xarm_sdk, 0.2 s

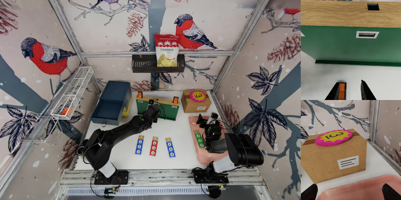R 362 -353 127, 97 -20 -15, -22 -97 -9, 96. L 372 53 166, 76 -15 -64, -19 -98 0, 29. Camera -116 61 899, 64 0 -77, -1 -100 -1
right.set_servo_cartesian([361.6, -352.5, 126.9, -147.9, -79.7, -44.4])
right.set_gripper_position(850)
left.set_servo_cartesian([371.7, 53.5, 165.7, 179.6, -50.5, -10.5])
left.set_gripper_position(256)

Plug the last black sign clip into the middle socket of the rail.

right.set_servo_cartesian([361.6, -352.5, 127.1, -147.9, -79.7, -44.4])
left.set_servo_cartesian([352.9, 67.9, 115.2, 178.7, -32.4, -10.7])
left.set_gripper_position(312)
